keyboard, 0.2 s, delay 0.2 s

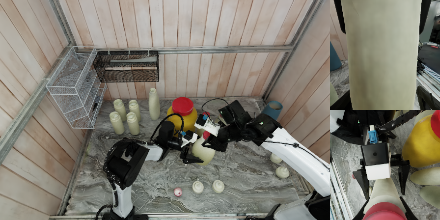R 148 641 391, -53 80 26, 44 0 90, 39. L 145 731 391, 94 4 -33, -33 2 -94, 89. Camera 911, -2 75 66, 100 3 0

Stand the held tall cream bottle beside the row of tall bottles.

R> d33 r30 w7 i2 e6 j2 x39 L> a29 f16 w2 k7 q4 j4
